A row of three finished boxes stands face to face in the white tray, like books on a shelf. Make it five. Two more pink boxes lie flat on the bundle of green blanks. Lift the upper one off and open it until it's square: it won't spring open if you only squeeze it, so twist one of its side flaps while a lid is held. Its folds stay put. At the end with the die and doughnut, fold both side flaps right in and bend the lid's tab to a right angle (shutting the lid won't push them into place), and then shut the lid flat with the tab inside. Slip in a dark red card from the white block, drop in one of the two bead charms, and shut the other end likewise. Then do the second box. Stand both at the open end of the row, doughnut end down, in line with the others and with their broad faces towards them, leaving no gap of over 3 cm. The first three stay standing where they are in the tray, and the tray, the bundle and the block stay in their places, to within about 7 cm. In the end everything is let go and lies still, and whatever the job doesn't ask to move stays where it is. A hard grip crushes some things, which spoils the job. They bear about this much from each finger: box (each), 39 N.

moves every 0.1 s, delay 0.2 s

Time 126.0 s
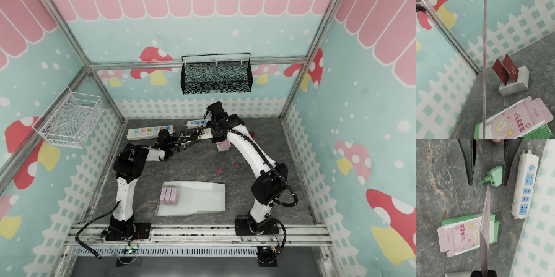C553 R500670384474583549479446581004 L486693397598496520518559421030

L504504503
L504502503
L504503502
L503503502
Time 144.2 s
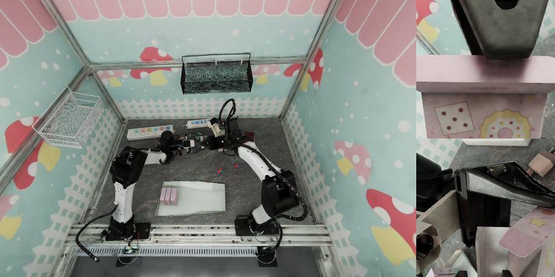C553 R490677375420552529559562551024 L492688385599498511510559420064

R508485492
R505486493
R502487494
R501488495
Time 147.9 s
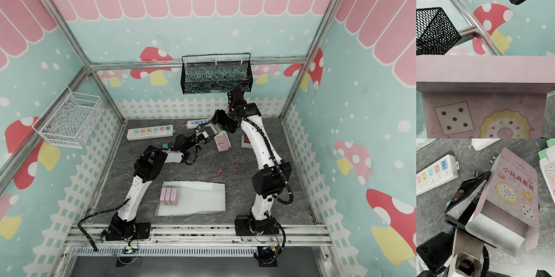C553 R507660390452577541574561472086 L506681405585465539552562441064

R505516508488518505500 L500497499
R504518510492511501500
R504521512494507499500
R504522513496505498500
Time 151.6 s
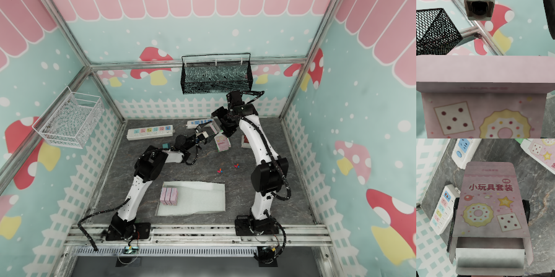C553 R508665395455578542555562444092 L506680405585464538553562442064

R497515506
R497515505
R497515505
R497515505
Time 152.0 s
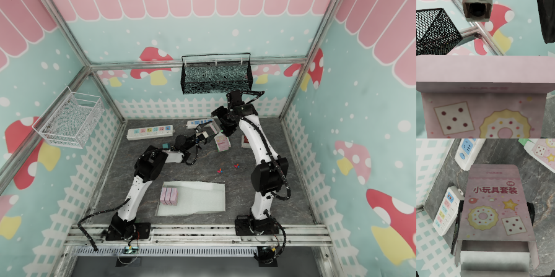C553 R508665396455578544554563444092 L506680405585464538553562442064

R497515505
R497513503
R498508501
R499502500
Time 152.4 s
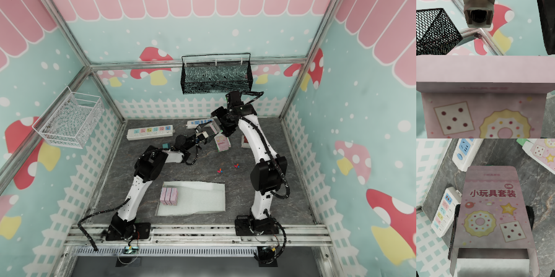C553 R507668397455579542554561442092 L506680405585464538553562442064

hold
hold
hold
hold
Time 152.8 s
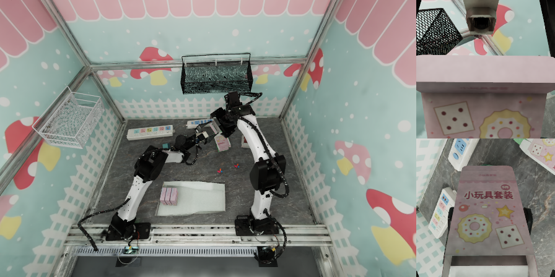C553 R507669397455579542554561442092 L506680405585464538553562442064

R500500500501500500494
R500499500501500500494
R500499500500500500489
R500497499501500501489
R500497499501500501489
R501497499501500500489
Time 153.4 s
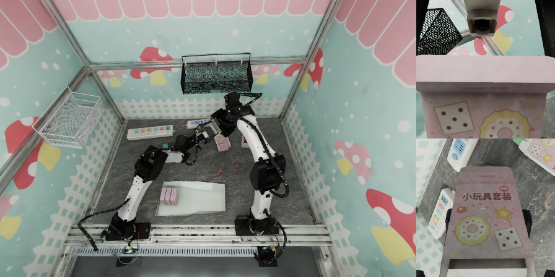C553 R507669397456579541554561442078 L506680405585464538553562442064

R501497499501500500489
R501496499501500500489
R500496500501500501489
R500496500501500501489
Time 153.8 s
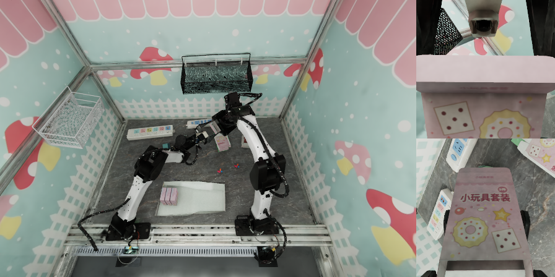C553 R507670397456580541554560441064 L506680405585464538553562442064

R500496500501500501489
R500497499501500500489
R501497499500500500493
R501499498
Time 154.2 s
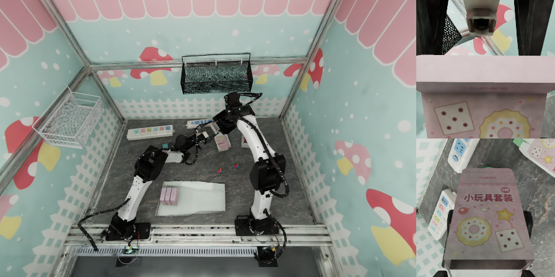C553 R507669397456579542554561442049 L506681405585464538552562441064

R501500498
R501500498
R501500498
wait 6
R499504501499500500500
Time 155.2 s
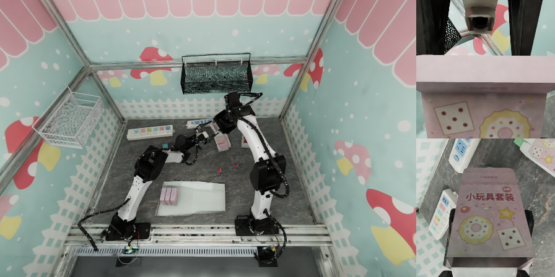C553 R507669397456579542554561442045 L506681405585464538552562441064

R499509503498500500500
R498513504497500499500
R498517506496500499500
R497520506495500499500
R498524508494500498500
R498526508494500498500
R498527508494500498500
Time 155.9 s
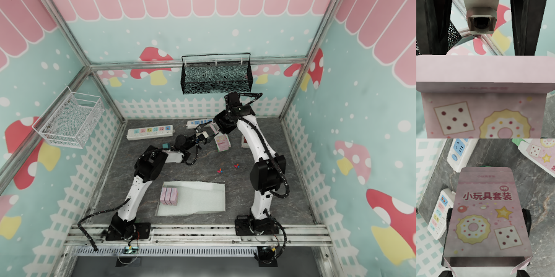C553 R507669397456580542554560441045 L506681405585464538552562442064

R498524507495500499500
R498522507495500499500
R498521507495500499500
R498521506496500499500
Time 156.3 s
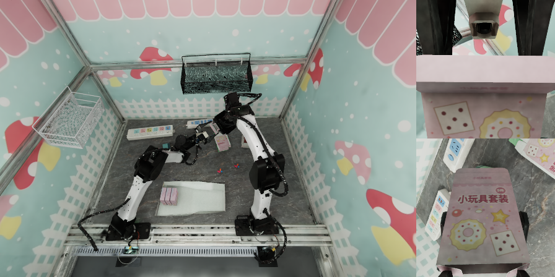C553 R507671397456581540554559440045 L506681405585464539553562442064

R500509499498500499500
R502496492500500500500
R504484485501500501500
R506472479503500501500
R505474482504500501500
R503481489504500501500 L501503501
R501491496 L501503501
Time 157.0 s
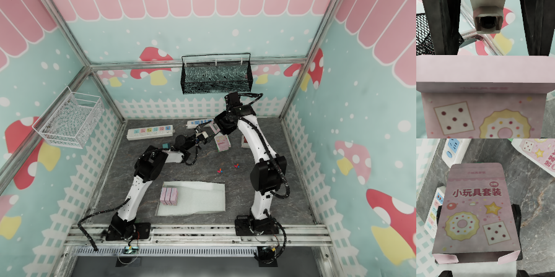C553 R508668394456581540554559440045 L506680405585463538553562443064

L501503502
L501503501
L501503501
L501503501
L501502501
L501502501
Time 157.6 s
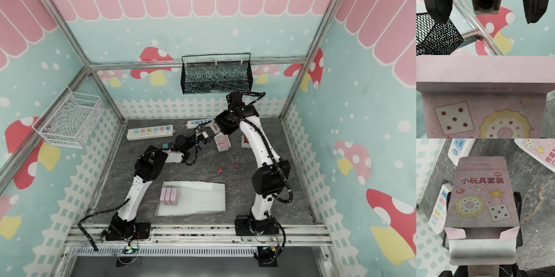C553 R509664392456580542554560441045 L506680405585463538553562442064

R500498501
R500497502
R500497502
hold
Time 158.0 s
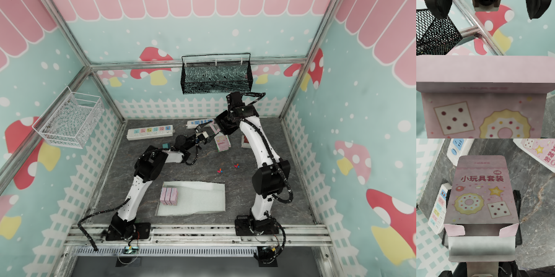C553 R509665392456579542554561442045 L506680405585464538553562442064

hold
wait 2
R490503496503503497491
R481506491506506494491
R474508487508509492495
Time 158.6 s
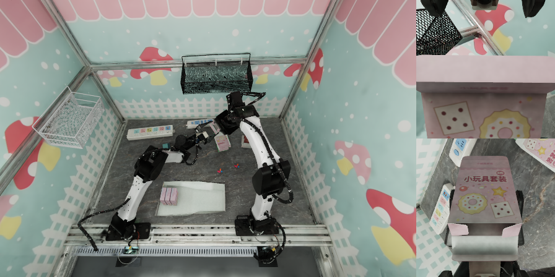C553 R508664392456579543554561442043 L506680405585464538553562442064

R477506491509511492500
R487503501509512494500
R497506511507511495500
R502509516504509497500
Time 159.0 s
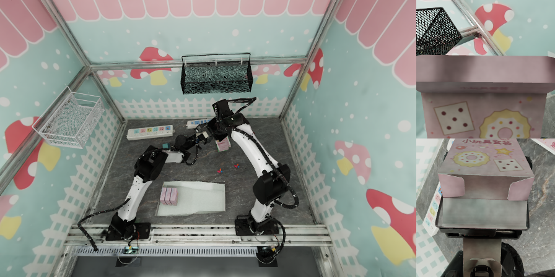C553 R497667385464579549557561445036 L506680405585464538553562442064

R504511516503507498500
R502511513501504498500
R501514511500503498500
R501514512499502498500
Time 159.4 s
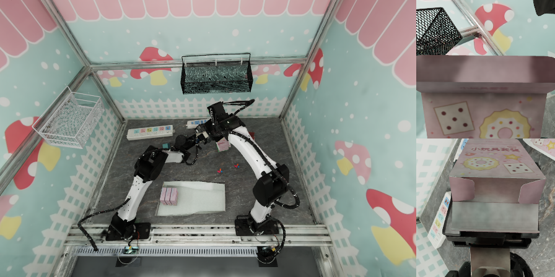C553 R498668388468577555555562444036 L506680405585464538553562442064

R501517513499502498500
R501520513498502498500
R501521514498502497500
R502520512497502497500
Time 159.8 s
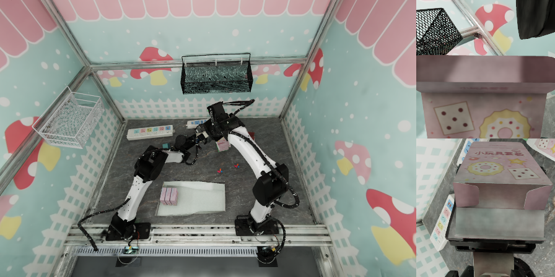C553 R497667389468576556554564445036 L506680405585464538553562442065

R503517510498502497500
R504515508498502498500
R504513508498502498500
R504514507498502498500
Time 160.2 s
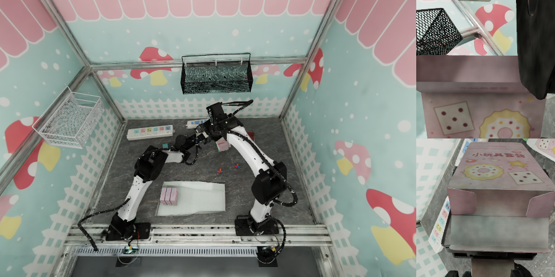C553 R496669390468576556554563445036 L506680405585464538553562442065

R504513507498502498500
R503512506498501498500
R502509504
R501505502
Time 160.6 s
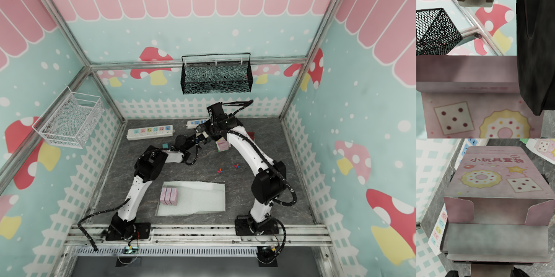C553 R497671392469577556554562443036 L506680405585464538553562442065

hold
hold
hold
R505499502
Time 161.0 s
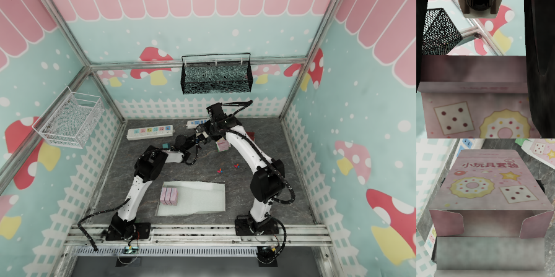C553 R498673392470578555554561443036 L506680405585464538553562442065

R509497504
R513494504
R513491503
R517489505501501498500
R519487507503503496500 L500497499
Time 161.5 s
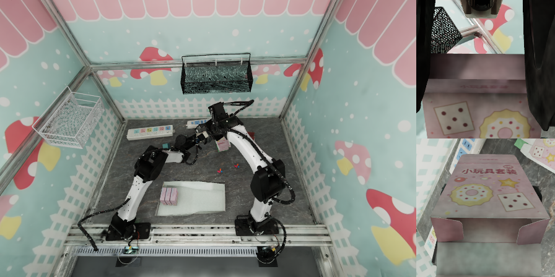C553 R499673393469578555554561443036 L506681406585464539553562442065

R519488510506507494500 L499495498
R518491512509510491500 L499494498
R514496515509510491500 L500494497
R509501516509509492500 L500494497
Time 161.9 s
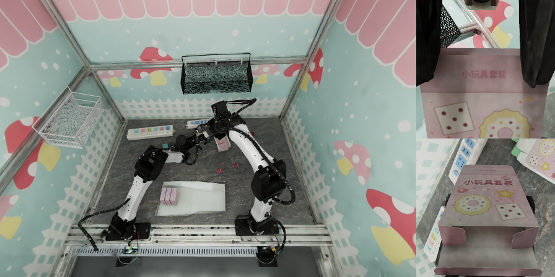C553 R503672395474578557555561442036 L506682406585465540553561441065

R504506516507507494500 L500496498
R501510517505505496500 L500497499
R500508514503504498500 L500497498
R499507510502503499500 L500496498
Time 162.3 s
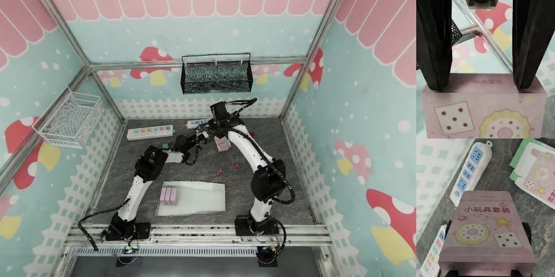C553 R505672398482576563555561443036 L506681406585464539553561442065

R500505507 L501495496
R500505506 L502494495
R501497499502504498500 L502494495
R503489491504505497500 L502494495
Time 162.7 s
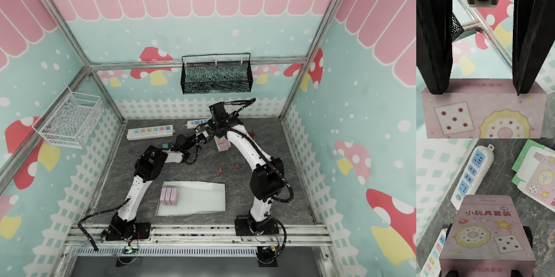C553 R505673399482575564555561443036 L506682407584465541553561441065

R504482484507508494540 L501495495
R507475478509511492540 L501495496
R507478480507509493532 L500495498
R508484486504507496511 L498500504
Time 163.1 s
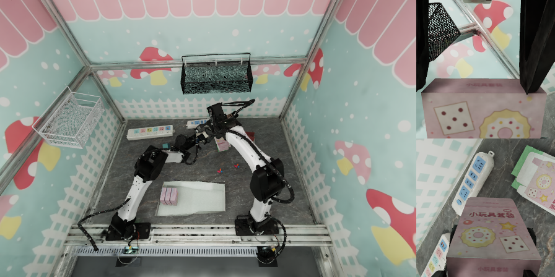C553 R505671398490572568556561444075 L507680404585463537552563442065

R509489490501504499506 L498505508496498502500
R508491491 L498507509495498502500
R506491491 L498507509495498502500
R505491491 L498505508495498502500
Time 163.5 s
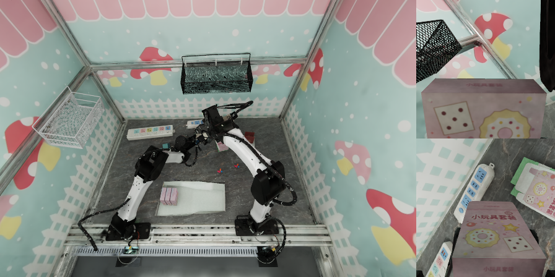C553 R505669396495570571556561443085 L507679403585461535552563443065

R505491492 L498504507496498501500
R503493494 L498501505
R501496497 L498498503
L499497501
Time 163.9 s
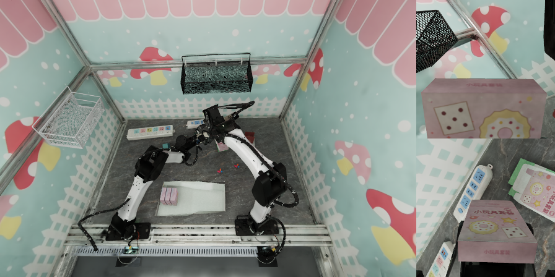C553 R506667394496570571555561443085 L507681404586464537551562441065

R499502501 L499496500
L499497499
R499501501
R499501501
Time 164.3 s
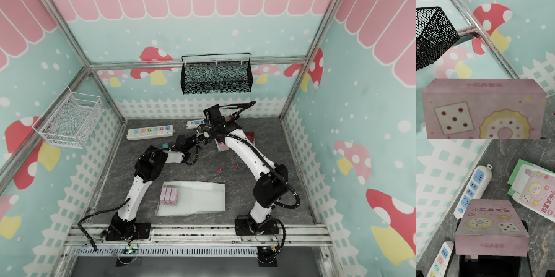C553 R506667393496570571555561443085 L507681405585464538552561441065

R499501501
hold
R499501501
hold
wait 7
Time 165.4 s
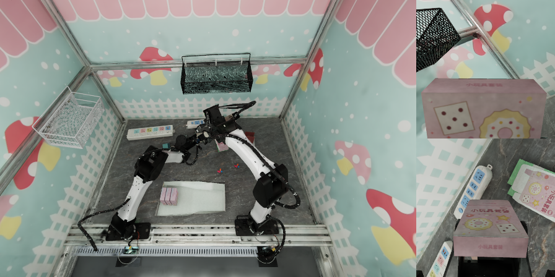C553 R506666393496570571555561443085 L507680405585464538552561441065

R499506505500501500500
R499511509
R500511508
R500514510
